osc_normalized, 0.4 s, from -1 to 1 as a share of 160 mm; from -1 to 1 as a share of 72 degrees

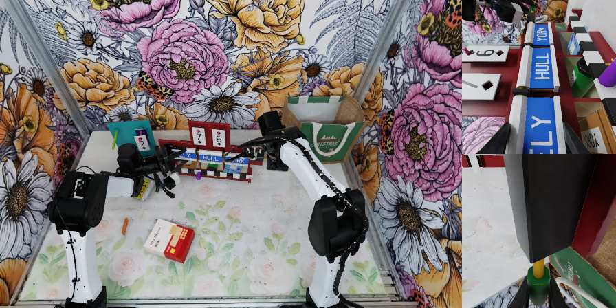R 443 -233 179, 47 -23 -85, 86 -11 51, 18. L 479 98 158, 36 -93 0, 0 0 -100, 54. Camera -135 -58 885, 65 -1 -76, -1 -100 1

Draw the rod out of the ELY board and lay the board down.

[-0.030, -0.225, -0.003, 0.001, -0.004, 0.001, 0.92, -0.003, -0.004, 0.000, 0.000, 0.000, -0.002, 0.08]
